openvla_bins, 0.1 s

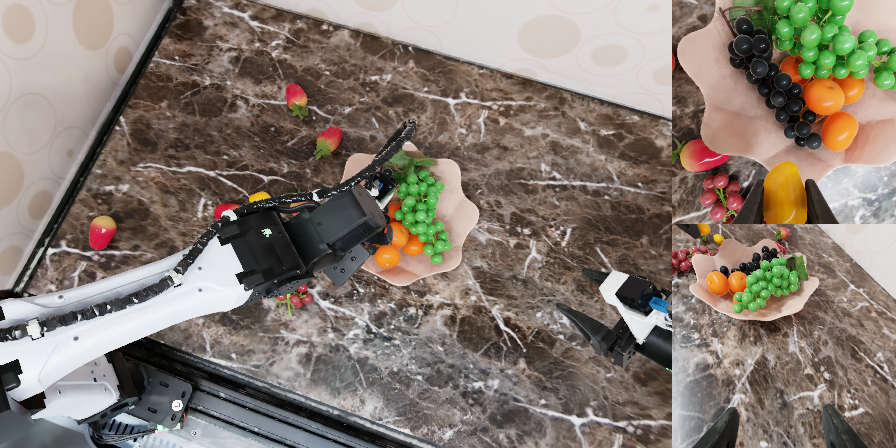R 336 95 595, -59 -44 68, 65 -75 8, 57. L 19 20 646, 34 -7 94, 70 69 -20, 25. Camera 748, 0 -28 -96

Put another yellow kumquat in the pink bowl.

128 128 128 128 128 128 156 129 126 133 128 129 131 58
